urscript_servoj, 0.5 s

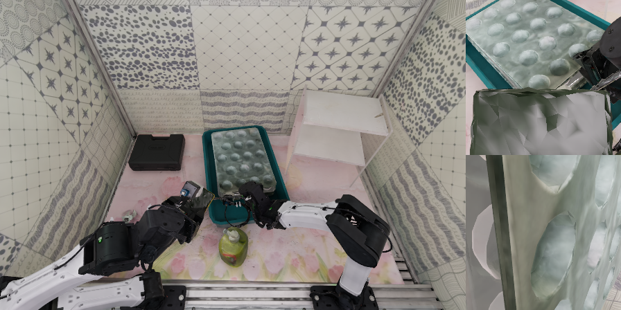R joints 51 104 55 9 34 -65, 362 -16 96, 83 13 -54, 54 7 84, 28. L joints -68 42 62 -55 -37 -12, 172 154 318, 78 -40 -48, -52 -84 -15, 51. Camera -119 55 884, 64 0 -77, 0 -100 0
servoj([0.8869, 1.8167, 0.9682, 0.1582, 0.5931, -1.1305]) # right
rq_move(177) # right
servoj([-1.1878, 0.7291, 1.0776, -0.9601, -0.6382, -0.2022]) # left
rq_move(116) # left

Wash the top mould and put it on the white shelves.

servoj([0.8889, 1.8550, 0.9775, 0.1773, 0.5970, -1.1492]) # right
rq_move(175) # right
rq_move(128) # left
